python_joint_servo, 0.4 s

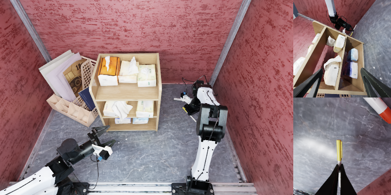R joints -9 121 98 -63 -7 -38, 419 -352 73, 7 9 -99, 49 -87 -5, 8. L joints -39 38 9 25 11 67, 207 93 206, 63 -77 -9, -37 -20 -91, 89. Camera -139 -87 905, 64 1 -77, 1 -100 0
right.servo_j([-0.154, 2.120, 1.705, -1.100, -0.127, -0.659])
right.gripper.move(0.008)
left.servo_j([-0.686, 0.665, 0.149, 0.438, 0.195, 1.162])
left.gripper.move(0.089)

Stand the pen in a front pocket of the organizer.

right.servo_j([-0.116, 1.853, 1.504, -1.122, -0.149, -0.576])
right.gripper.move(0.004)
left.servo_j([-0.838, 0.754, 0.122, 0.604, 0.176, 1.304])
left.gripper.move(0.083)
